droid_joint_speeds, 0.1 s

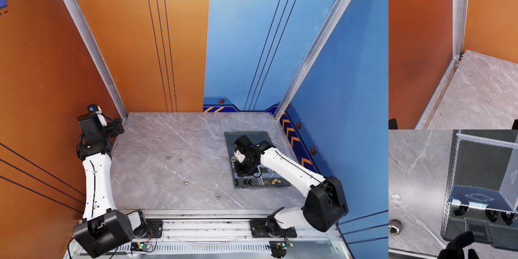R joints 27 83 62 -64 -3 19, 223 -178 111, 5 8 -100, 15 -99 -7, 21. L joints 23 70 72 -27 1 1, 359 455 338, 84 34 -43, 38 -93 -1, 95. Camera -123 56 875, 65 0 -76, 0 -100 0

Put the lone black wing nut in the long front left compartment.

[-0.37, -0.06, -0.06, -0.11, 0.04, -0.24, 1.00, 0.00, 0.00, 0.00, 0.00, 0.00, 0.00, 0.01]
